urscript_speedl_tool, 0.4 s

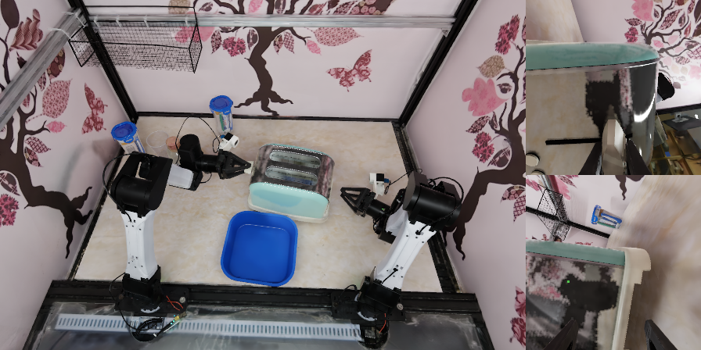R 266 822 498, -81 6 58, 23 95 21, 58. L -56 740 548, 99 2 -11, -1 -98 -20, 20. Camera 890, -1 82 57, 100 1 0

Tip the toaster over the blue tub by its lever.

speedl(in_tool([-0.001, 0.011, 0.008, 0.02, -0.05, 0.00]), a=5) # right
rq_move(93) # right
speedl(in_tool([-0.025, 0.013, -0.002, 0.00, -0.02, 0.14]), a=5) # left
rq_move(255) # left
